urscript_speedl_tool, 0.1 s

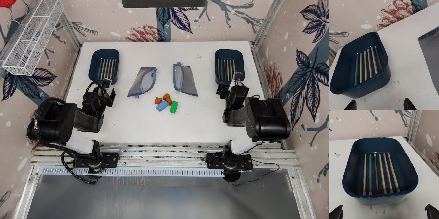R 322 775 558, 23 28 93, 97 -3 -23, 91. L -309 776 547, 7 26 96, 91 38 -17, 51. Camera 882, -2 88 47, 100 2 0

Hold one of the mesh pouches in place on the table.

speedl(in_tool([0.000, 0.000, 0.000, 0.00, 0.00, 0.00]), a=5) # right
rq_move(0) # right
speedl(in_tool([0.040, 0.132, -0.026, -0.53, 0.19, 1.33]), a=5) # left
rq_move(140) # left
